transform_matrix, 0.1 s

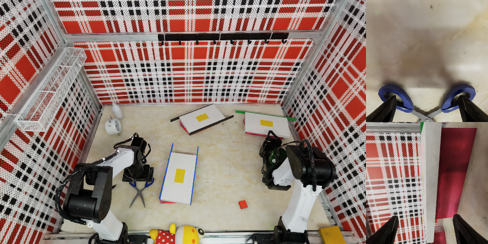R 438 -361 89, 97 -20 -11, -11 3 -99, 71. L 260 258 22, 1 0 -100, -2 -100 0, 79. Camera -112 57 890, 63 0 -77, -1 -100 -1
right matrix: -0.202 -0.106 0.974 0.438 -0.979 0.028 -0.201 -0.361 -0.006 -0.994 -0.110 0.089; gripper: 0.071
left matrix: 1.000 -0.016 0.008 0.260 -0.016 -1.000 -0.002 0.258 0.008 0.002 -1.000 0.022; gripper: 0.079

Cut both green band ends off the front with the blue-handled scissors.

right matrix: -0.202 -0.106 0.974 0.438 -0.979 0.028 -0.201 -0.361 -0.006 -0.994 -0.109 0.089
left matrix: 0.999 -0.008 -0.035 0.254 -0.008 -1.000 0.007 0.260 -0.035 -0.006 -0.999 0.010
